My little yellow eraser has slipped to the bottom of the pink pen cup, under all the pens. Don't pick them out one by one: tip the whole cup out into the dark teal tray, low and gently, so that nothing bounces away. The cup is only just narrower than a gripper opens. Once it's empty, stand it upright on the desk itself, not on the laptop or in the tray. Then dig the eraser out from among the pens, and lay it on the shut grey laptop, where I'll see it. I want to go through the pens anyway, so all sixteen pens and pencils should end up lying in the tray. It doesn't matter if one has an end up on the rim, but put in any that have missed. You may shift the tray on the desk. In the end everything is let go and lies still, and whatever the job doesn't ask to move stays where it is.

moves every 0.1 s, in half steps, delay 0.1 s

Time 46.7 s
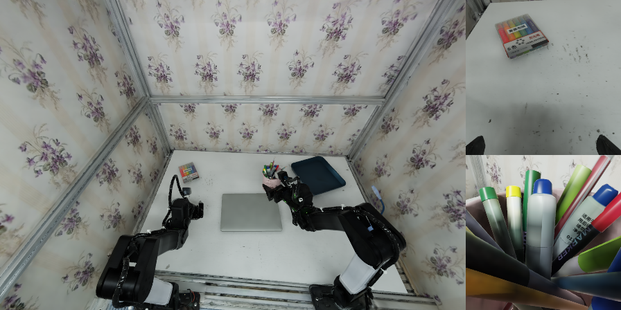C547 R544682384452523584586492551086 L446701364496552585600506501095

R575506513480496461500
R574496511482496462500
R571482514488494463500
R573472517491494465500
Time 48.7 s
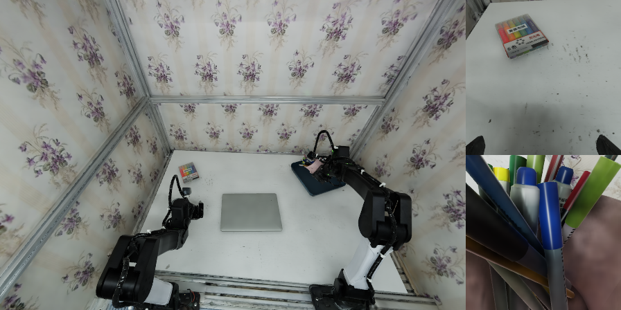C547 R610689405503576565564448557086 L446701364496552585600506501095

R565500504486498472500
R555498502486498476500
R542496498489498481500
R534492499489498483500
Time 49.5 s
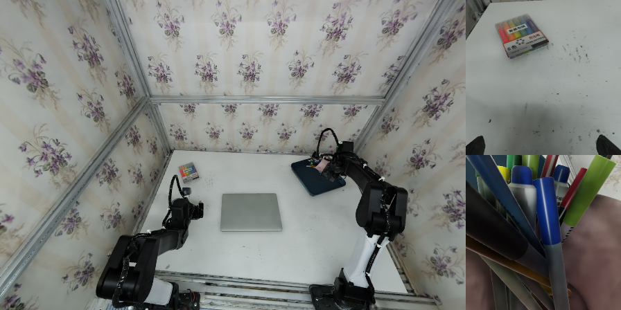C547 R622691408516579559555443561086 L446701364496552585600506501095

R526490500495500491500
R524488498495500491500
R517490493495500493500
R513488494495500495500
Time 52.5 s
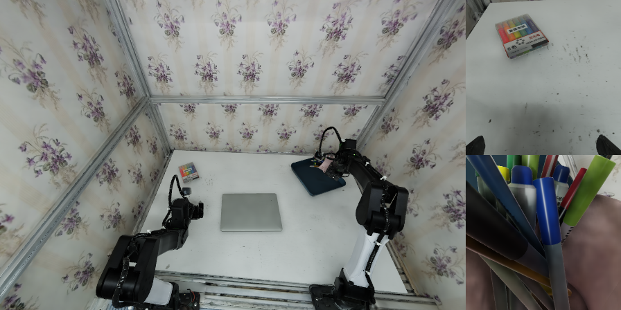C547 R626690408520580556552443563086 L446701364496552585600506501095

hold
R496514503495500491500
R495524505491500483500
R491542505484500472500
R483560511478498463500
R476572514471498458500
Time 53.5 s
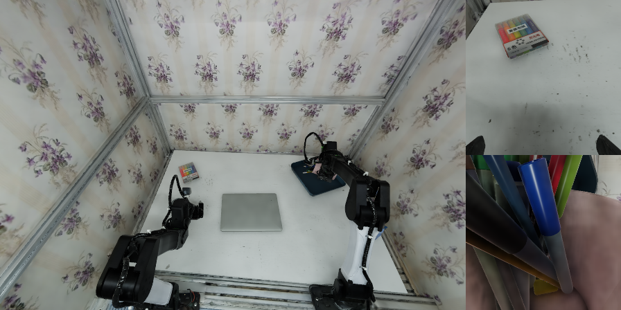C547 R622698410543578546534439572086 L446701364496552585600506501095

R498524500471504456500
R495526495467502456500
R496532488465502459500
R500530484463502459500
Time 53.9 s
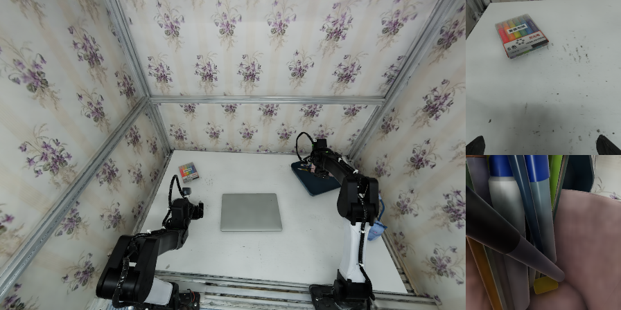C547 R620696413556572541523438575086 L446701364496552585600506501095

R502526484465504459500
R507520481465504459500
R509518478465504459500
R522516468466502463500
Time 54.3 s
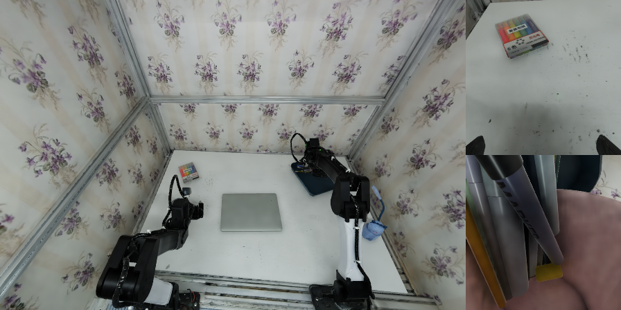C547 R620694414567565535515442580086 L446701364496552585600506501095

R533516463469502466500
R538518460469502470500
R544520457472502474500
R544510457474500478500
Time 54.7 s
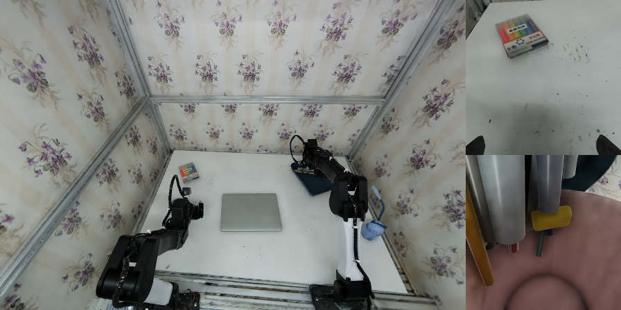C547 R623695411574560530509447585086 L446701364496552585600506501095

R550496458481502481500
R549484462485502482500
R544480467487500482500
R538486468485500482500
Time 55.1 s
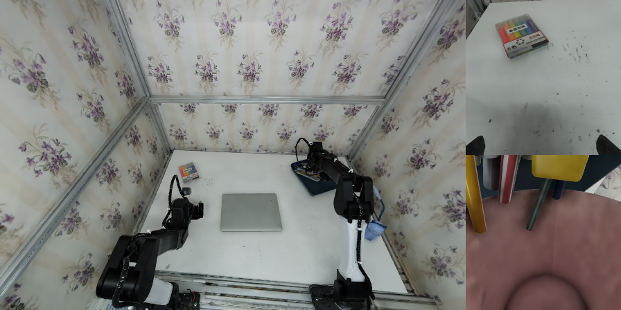C547 R631692407577557528506449586086 L446701364496552585600506501095

R537498466481500483500
R535502466477500483500
R535502464477500483500
R529490467477502483500
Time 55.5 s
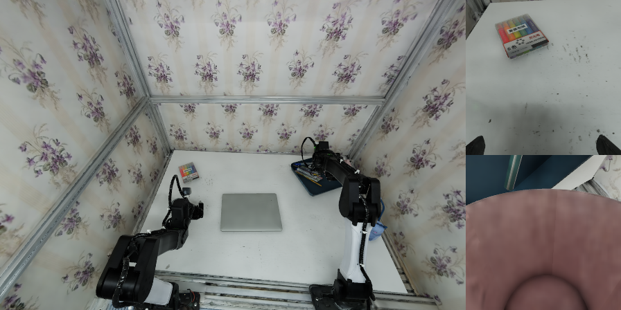C547 R636689405580553528503450586086 L446701364496552585600506501095

R524482470477502483500
R516474473480502485500
R515468476480502487500
R515460476480502489500
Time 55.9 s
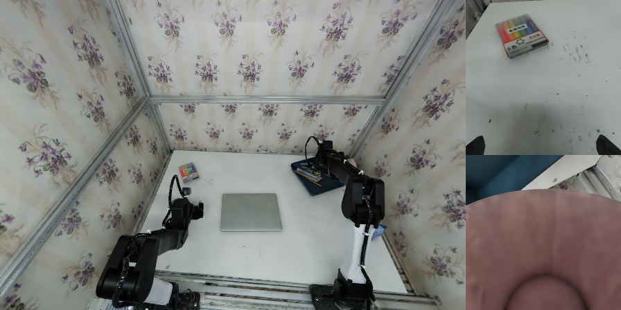C547 R638684403582551527501452588086 L446701364496552585600506501095

R515452478480502491500
R513468476480502491500
R509488476481502493500
R506508475479502493500
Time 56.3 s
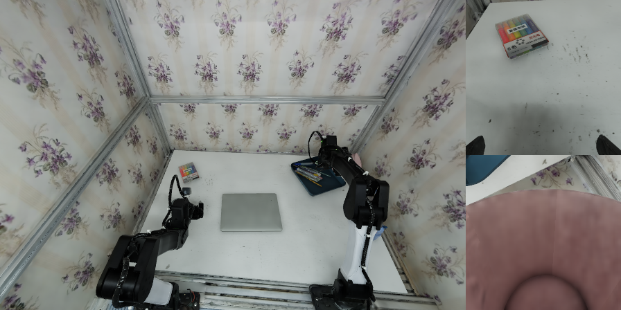C547 R640676403583549528500450587086 L446701364496552585600506501095

R505518479479502495500
R505520479479502495500
R505518479479502495500
R504518483483502494500
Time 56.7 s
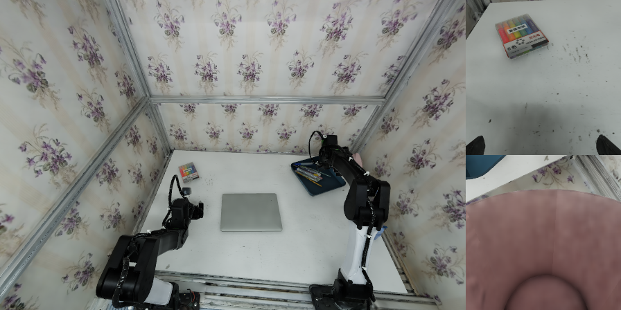C547 R640676402583549526500454589086 L446701364496552585600506501095

R502516488487502496500
R501514494491502497500
R500514498494500499500
R498514502
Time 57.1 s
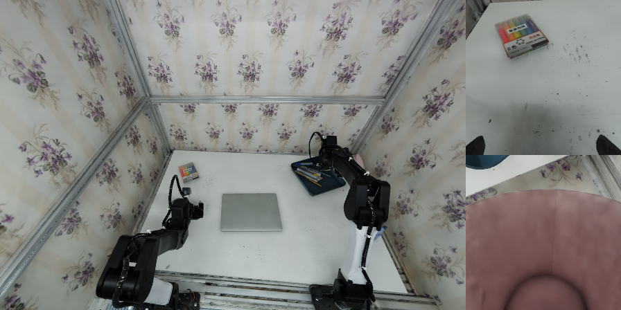C547 R640676400584548523500458591086 L446701364496552585600506501095

R499512504
R499512504
R499512504
R499508504
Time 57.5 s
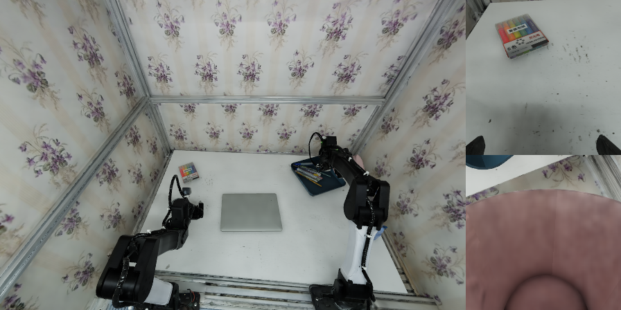C547 R640677400584549522500459591086 L446701364496552585600506501095

R498502502
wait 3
R489500506507500509500
R477500508511502517500
R459502512518502528500
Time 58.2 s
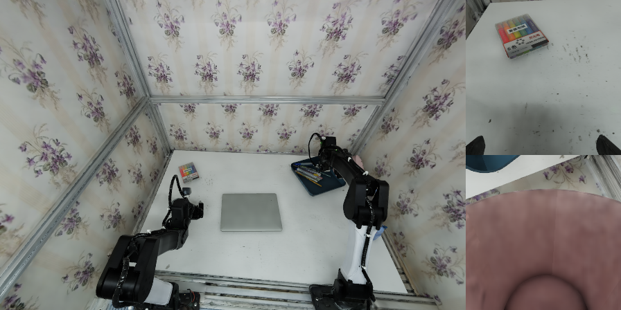C547 R640677400584550522501458591086 L446701364496552585600506501095

R448508514524502539500
R431518514527500546500
R421522514528500550500
R417518515530500554500
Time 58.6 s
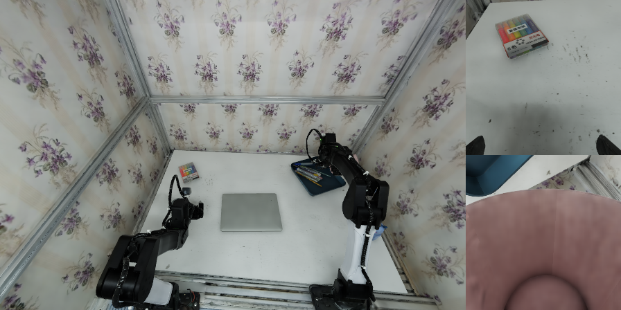C547 R634678403575559528509448585086 L446701364496552585600506501095

R418510516533502556500
R420502516535502555500
R418490516537502555500
R416482517539502557500
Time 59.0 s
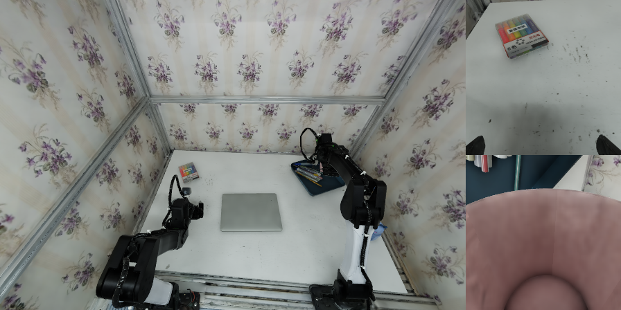C547 R624683406561571535523442578086 L446701364496552585600506501095

R416476517541502557500
R414478517541502557500
R414482519541502557500
R412484521541502559500
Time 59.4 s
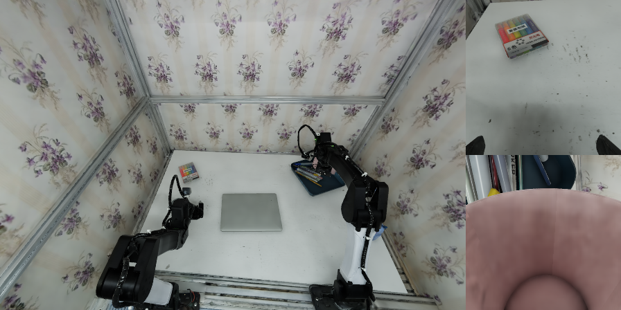C547 R615683408545577545538438568086 L446701364496552585600506501095

R411482524541502559500
R411478526543502558500
R411472528545502558500
R411472528545500560500
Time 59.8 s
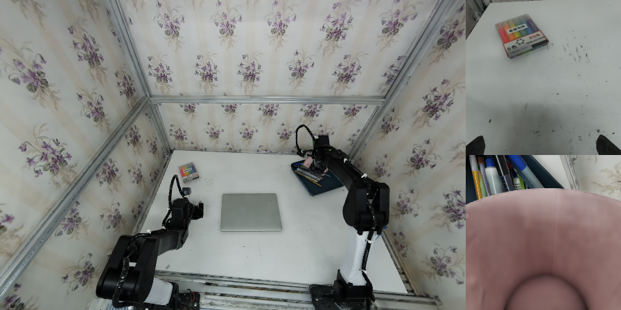C547 R605687409529578555554439558086 L446701364496552585600506501095

R411468530545500560500
R410466532547500560500
R408464534547500560500
R406464534547500560500
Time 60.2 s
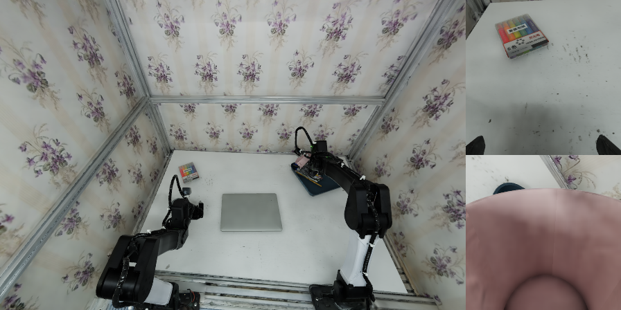C547 R595690412514574566568445548086 L446701364496552585600506501095

R408462534550500561500
R410460534550500561500
R412458534550500561500
R410454536552498561500
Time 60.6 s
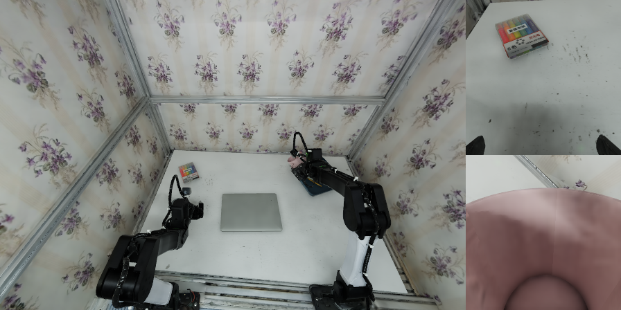C547 R585694414501565576581455538086 L446701364496552585600506501095

R410458536552498561500
R410472534550498561500
R412486532547496560500
R413498527543496560500
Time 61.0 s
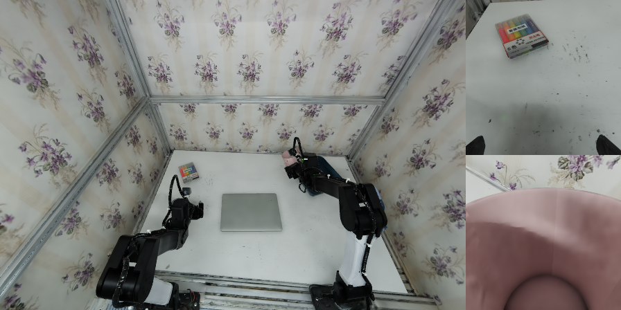C547 R575694419490547587591468528086 L446701364496552585600506501095

R414496523543496560500
R420492522543496558500
R424488520545496556500
R445476512535496543500
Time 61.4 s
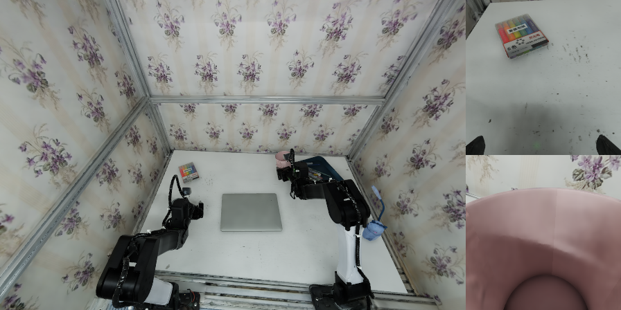C547 R564702422482531593596485523086 L446701364496552585600506501095

R458482506529494534500
R470480504526494526500
R472490502524494523500
R474496500517494518500
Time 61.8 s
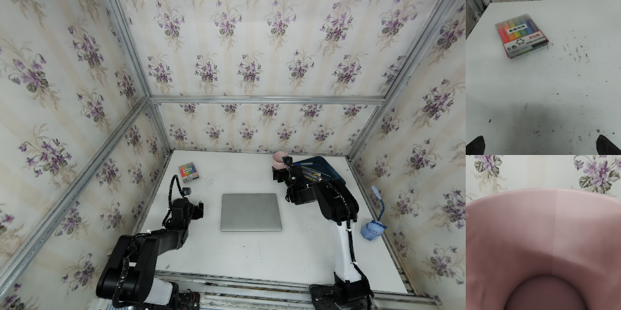C547 R561705424480521596597494522086 L446701364496552585600506501095

R473492498515494516500
R476482500516494514500
R478482501516494514500
R478488501514494512500
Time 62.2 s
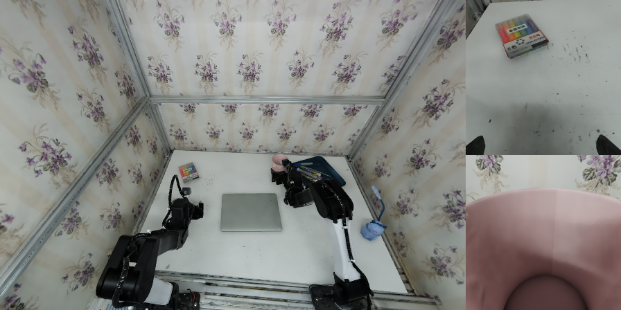C547 R560708423479519596598496522086 L446701364496552585600506501095

R478490501512494512500
R478490501512494512500
R478492499510494511500
R480492499507494509500
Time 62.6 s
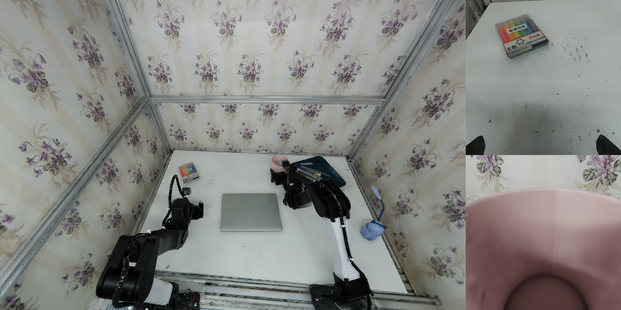C547 R560708424479515597598498522086 L446701364496552585600506501095

R481492497507494507500
R481492497505494507500
R481492497505494507500
R481492497505494507500
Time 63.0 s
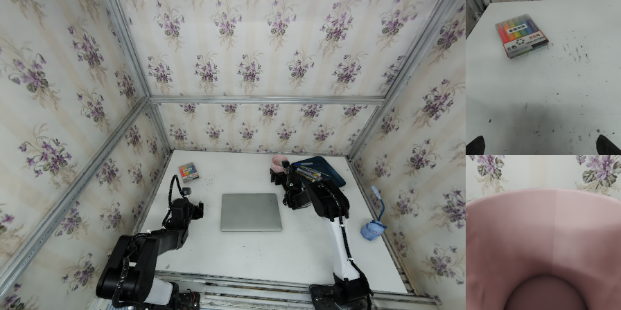C547 R559708424479514597598498521086 L446701364496552585600506501095

R481492497505494507500
R483492496505494505500
R488492498503496504500
R494492499
